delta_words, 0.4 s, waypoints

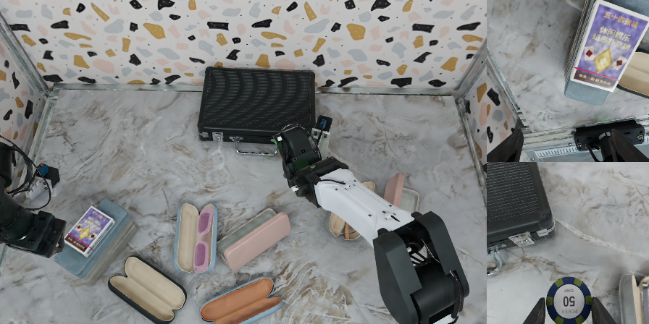R 159 843 479, 25 75 61, 94 -3 -35, 38. L -375 739 258, 0 100 3, 97 1 -25, 78. Camera 933, 0 87 50, 100 0 0

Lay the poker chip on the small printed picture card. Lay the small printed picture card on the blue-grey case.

R left 133 up 40 near 55 tipaway 3 ccw 24 tipleft 3 close 38 L left 74 down 7 near 81 tipnear 2 ccw 24 tipright 1 open 1
